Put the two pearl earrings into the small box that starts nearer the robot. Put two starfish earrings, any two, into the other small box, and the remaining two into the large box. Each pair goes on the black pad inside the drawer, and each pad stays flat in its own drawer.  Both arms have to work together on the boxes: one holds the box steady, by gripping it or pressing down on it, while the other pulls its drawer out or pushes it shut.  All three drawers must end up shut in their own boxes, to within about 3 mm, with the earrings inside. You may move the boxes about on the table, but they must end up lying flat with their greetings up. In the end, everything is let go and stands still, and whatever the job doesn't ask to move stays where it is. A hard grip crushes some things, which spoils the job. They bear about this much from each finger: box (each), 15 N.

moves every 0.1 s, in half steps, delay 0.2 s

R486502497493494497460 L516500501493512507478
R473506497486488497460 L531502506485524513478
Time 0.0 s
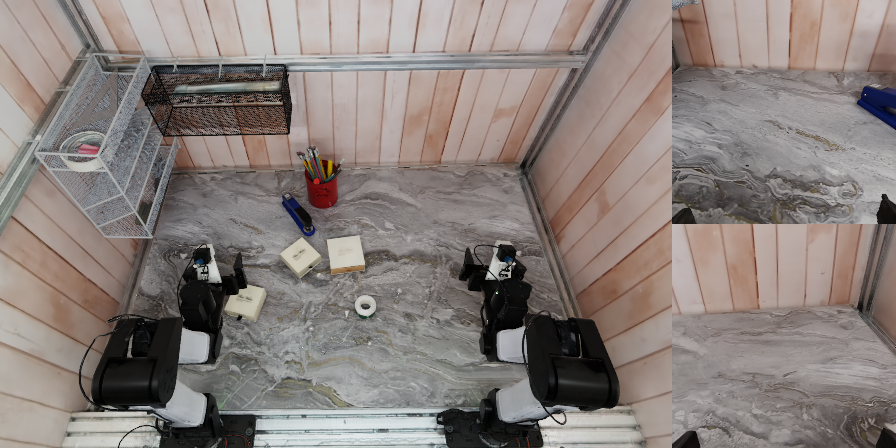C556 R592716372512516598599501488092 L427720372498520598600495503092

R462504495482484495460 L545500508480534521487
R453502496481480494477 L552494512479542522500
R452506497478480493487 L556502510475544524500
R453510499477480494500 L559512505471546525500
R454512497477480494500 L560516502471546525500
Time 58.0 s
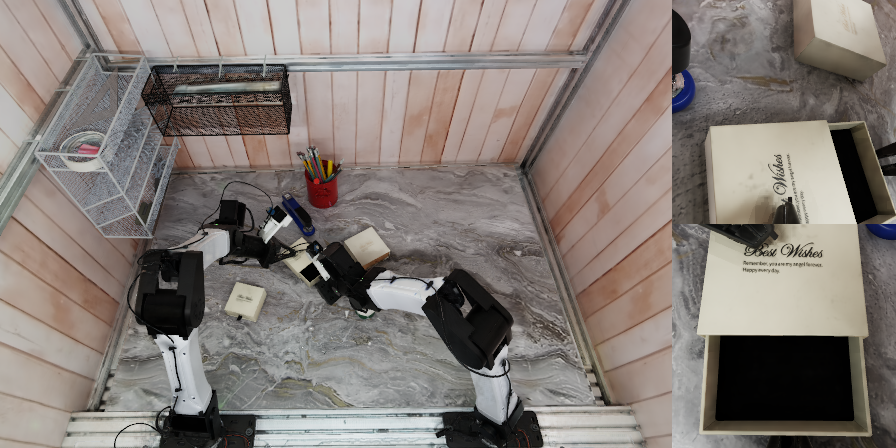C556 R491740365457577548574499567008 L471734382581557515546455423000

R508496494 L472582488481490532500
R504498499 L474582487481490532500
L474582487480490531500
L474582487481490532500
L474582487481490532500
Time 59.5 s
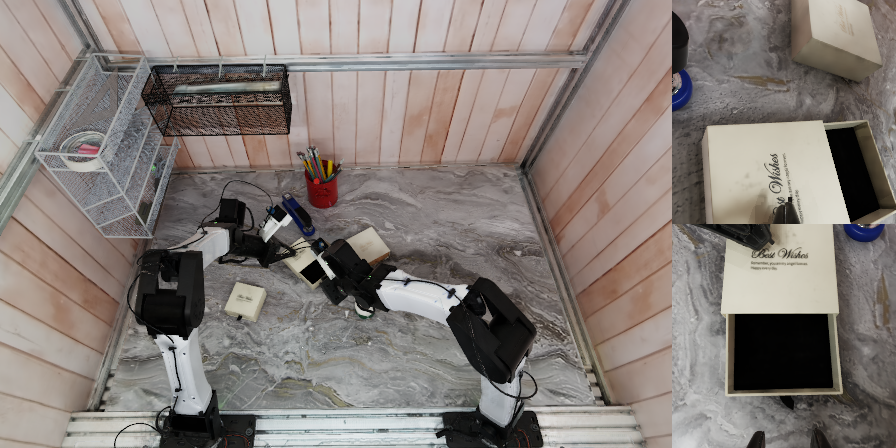C556 R494729361460578547575498566025 L471732382581557514546454424000

R508518424458500461500 L452464521507500503500
R516544414452502455500 L450476520
R522558409449502450500 L455486516
R524556408448502449500 L474496508
R522546409450502452500 L489496502
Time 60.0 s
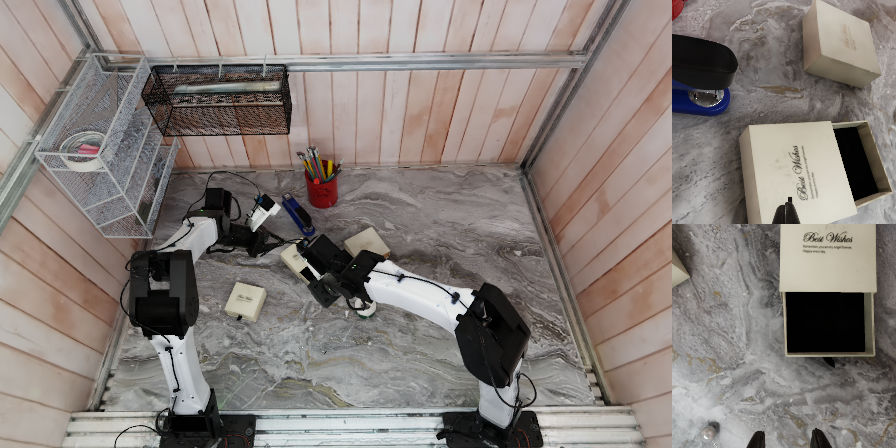C556 R491721351471590533574499568025 L463726386580557517547457423000

R521544408451502454500 L499494498
R522546405451502454500 L502490503
R521554408462502463500 L502490506
R521556415473502475500 L502488506
R519552426483502483500 L502492503
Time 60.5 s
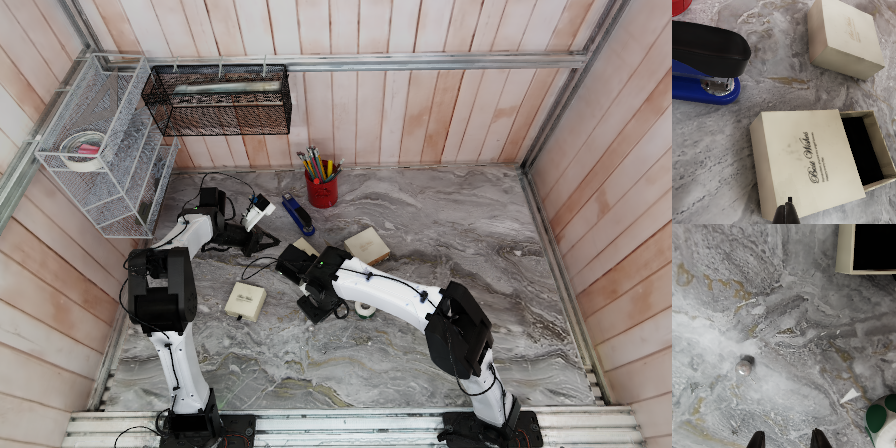C556 R491725337493599510573498568025 L461727386580557516546457422000

R516540450488502489500 L503496501
R503524466492502496500
R499518474
R498518472
R497516471
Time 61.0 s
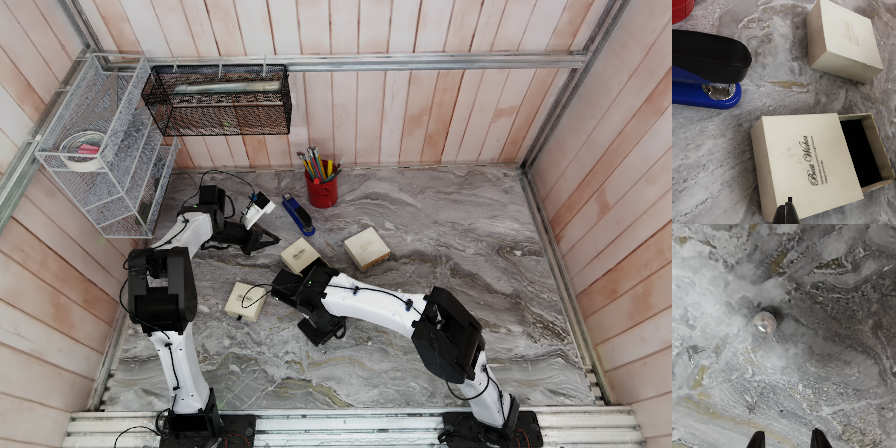C556 R494733326503600502574497568025 L461726387580557516546457422000

R496512473
R495510479
R497510478
R498512477
R499508481
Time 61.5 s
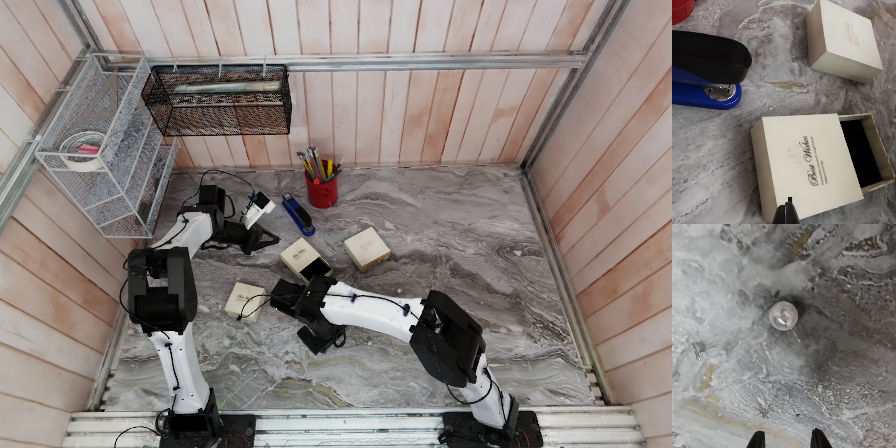C556 R493736323503600502574497568025 L461725387580557516546457422000

R498504487
R499502491
R499500491
R500500490
R502500492
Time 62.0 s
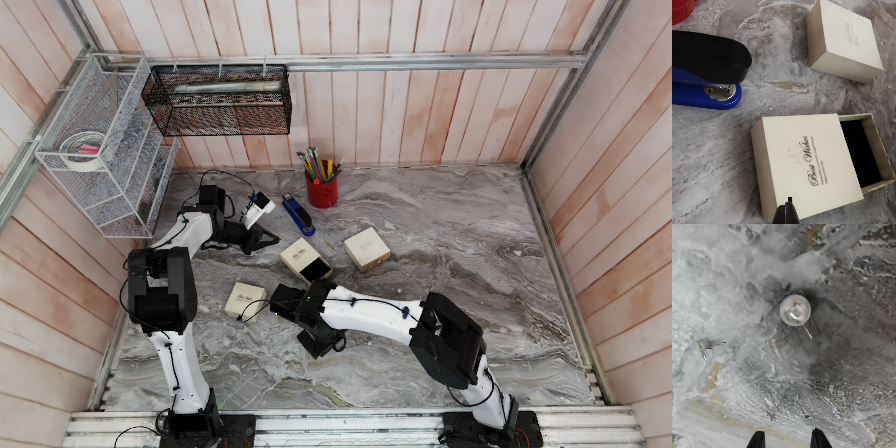C556 R493737321502600502574497567025 L461725387580557516546457422000

R502500492
R503502493
R504502495
R503500498
R503500498
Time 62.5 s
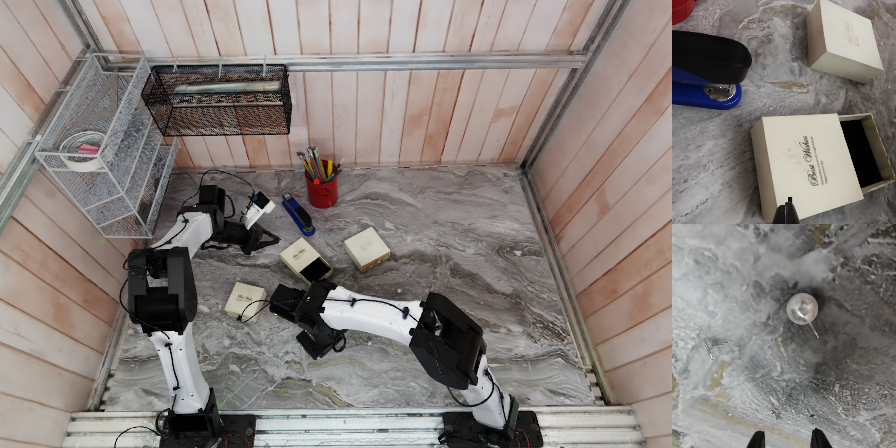C556 R493737321502600501574498567025 L461725387580557516546457422000

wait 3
R498512497
R494524492
R493530493
R489532495
R489530502
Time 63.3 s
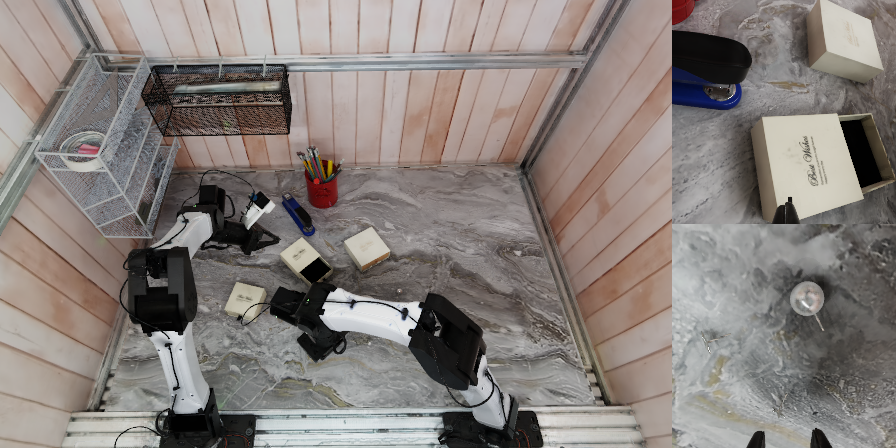C556 R493738319503600500574498568025 L461725387580557516546457422000

R491530504
R493530505
R495532503
R497530502501502497495
R498528501501502497495
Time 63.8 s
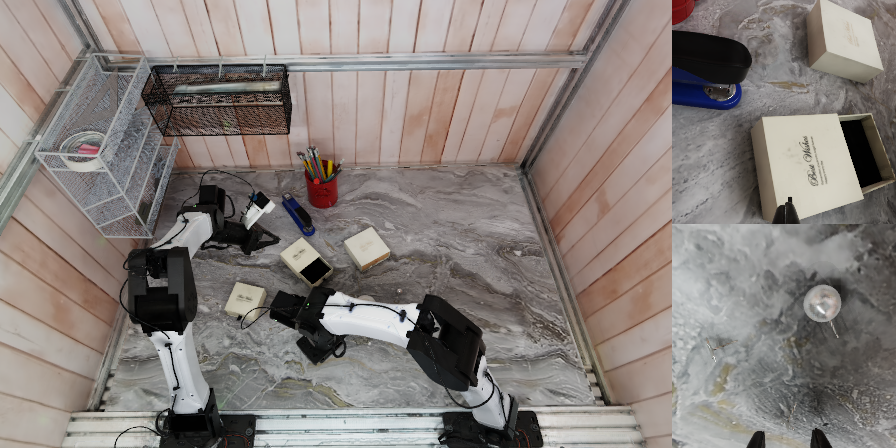C556 R492740319501600501574499568025 L461725387580557516546457422000

R497526502501502497495
R499526503501500497495
R498524504501500497495
R499524503501500497495
R499522503501500497495
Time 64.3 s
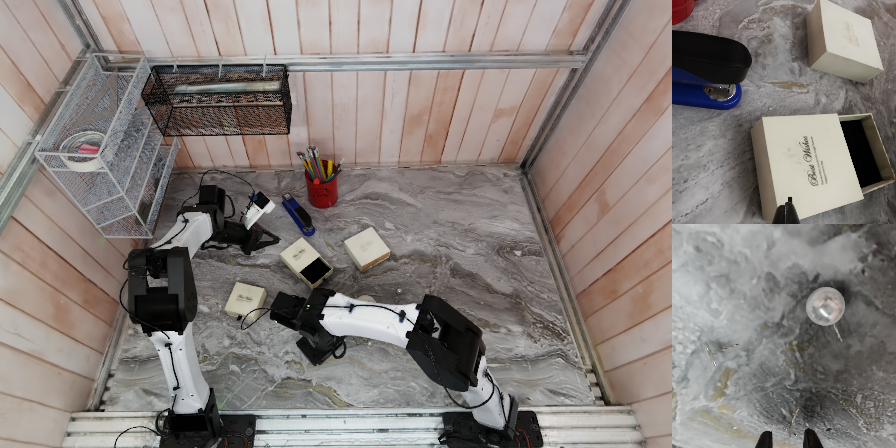C556 R492741318501600501574499567016 L461725387580557516546457422000

R501520502499500496495
R501512502501500497495
R501504502500500500495
R501500504500500500495
R502502503502500499495
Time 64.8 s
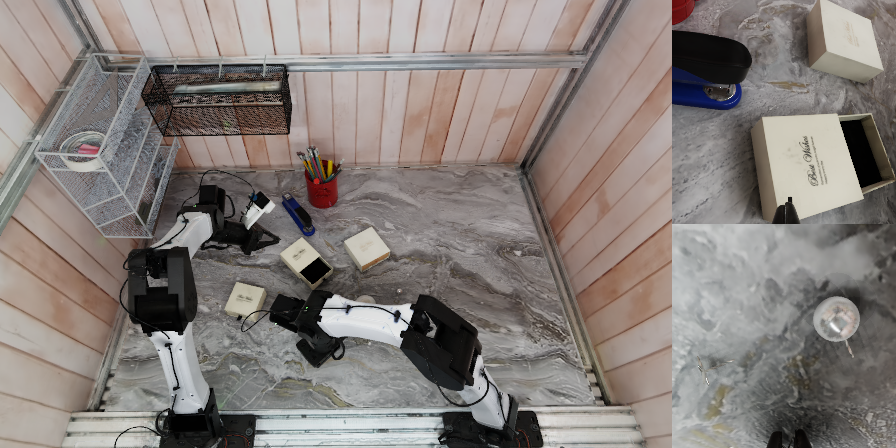C556 R492743318502600500574499567007 L461725387580557516546457422000

R502500503502500499495
R501468504500500500508
R501436504
R496410529506500505500
R489394554514500513500
R491406574519500516500
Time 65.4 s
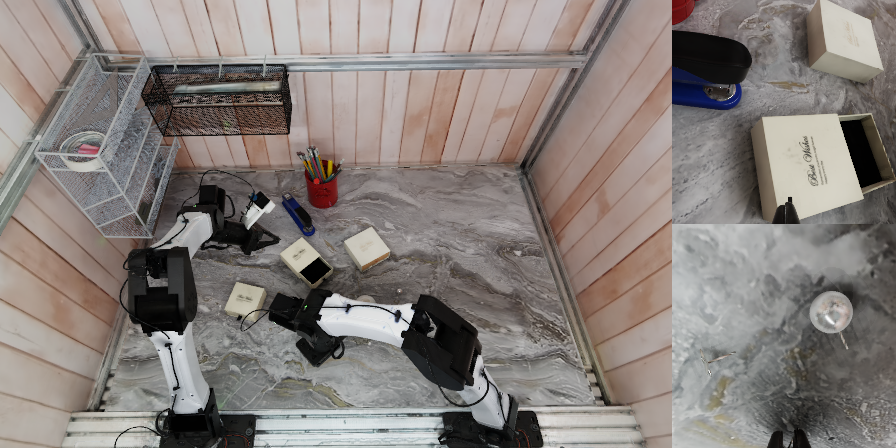C556 R492741319503600500574498567007 L461725387580557516546457422000

R491416586521498520500
R487424590523496523500
R486436563518496519500
R478434566520494522500
R472432575524494527500
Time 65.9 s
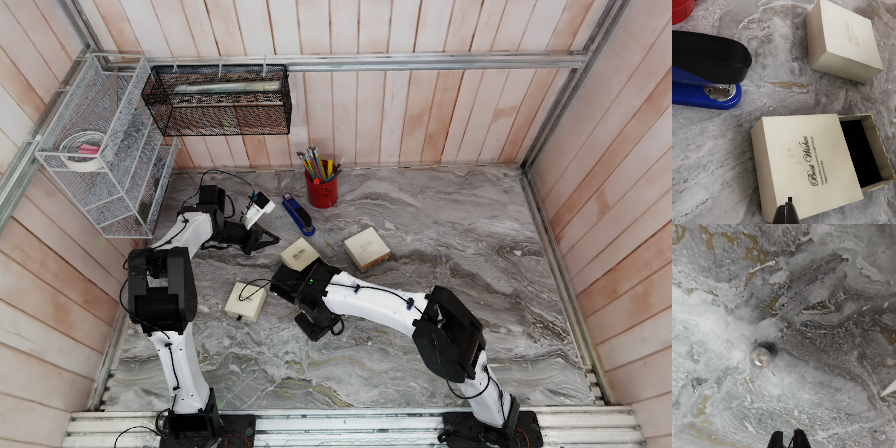C556 R491732332497600509575496566007 L461725387580557516546457422000

R468426590528494529500
R474432574524496527500
R470440579521496524500
R468452583519496521500
R467456576516496520500
